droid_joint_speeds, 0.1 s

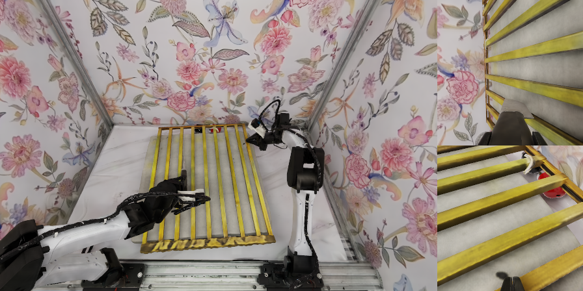R joints -3 141 116 -37 -56 -58, 557 -200 98, 31 81 -49, 93 -36 0, 0. L joints -51 69 30 11 -27 66, 281 82 163, 86 -31 -41, -44 -2 -90, 33. Camera -126 -41 842, 66 -1 -75, 0 -100 1

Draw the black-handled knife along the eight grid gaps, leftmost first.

[0.00, 0.00, 0.01, -0.03, 0.00, 0.00, 1.00, -0.44, -0.29, -0.04, -0.40, -0.36, -0.25, 1.00]
